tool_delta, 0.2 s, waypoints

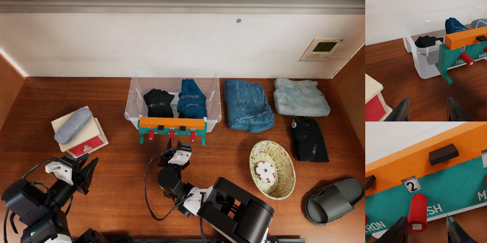R -26 694 284, 0 13 99, 93 36 -4, 31. L -280 601 189, 40 26 88, 91 -1 -41, 32. Camera 820, 1 88 47, 100 -1 0

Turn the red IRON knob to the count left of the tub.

R495494514500500497499 L500500500500500500499
